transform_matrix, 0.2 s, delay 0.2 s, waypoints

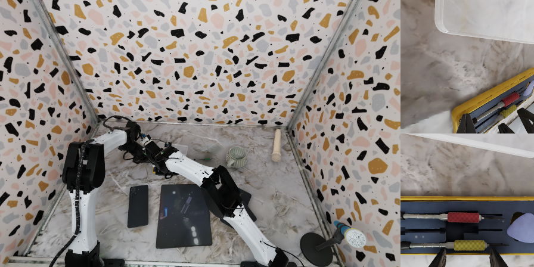R 397 88 31, 43 1 -90, 4 -100 1, 43. L 447 172 25, 5 -56 -83, 4 -83 56, 0. Camera -99 -40 831, 68 -1 -74, 1 -100 3
right matrix: 0.903 0.038 0.427 0.397 0.037 -0.999 0.010 0.088 0.427 0.006 -0.904 0.031; gripper: 0.043
left matrix: 0.998 0.038 0.045 0.447 0.056 -0.830 -0.556 0.172 0.017 0.557 -0.830 0.025; gripper: 0.000

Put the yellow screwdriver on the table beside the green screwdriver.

right matrix: 0.899 0.041 0.436 0.401 0.034 -0.999 0.023 0.088 0.437 -0.006 -0.899 0.026
left matrix: 0.999 0.044 0.031 0.444 0.054 -0.846 -0.530 0.175 0.003 0.531 -0.848 0.017
